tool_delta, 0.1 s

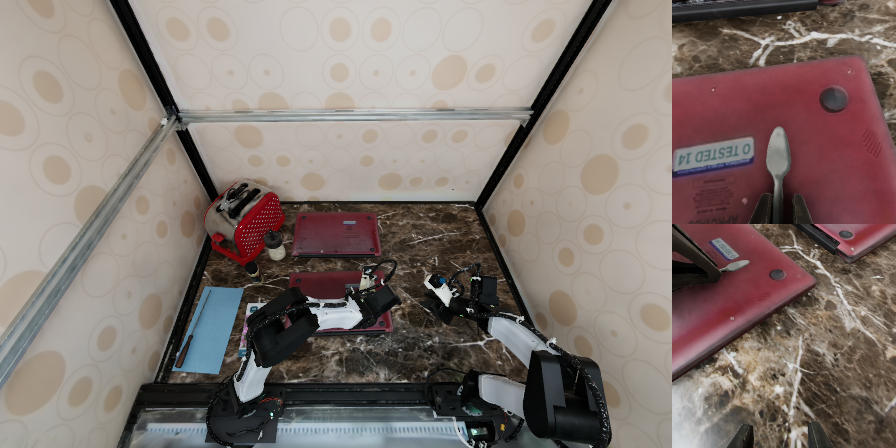R 288 835 374, -63 61 48, 61 0 79, 33. L 99 875 407, 7 73 68, 99 0 -11, 11. Camera 907, 0 77 63, 100 0 0

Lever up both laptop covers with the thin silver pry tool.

R500500500500500500501 L496498501499498501489
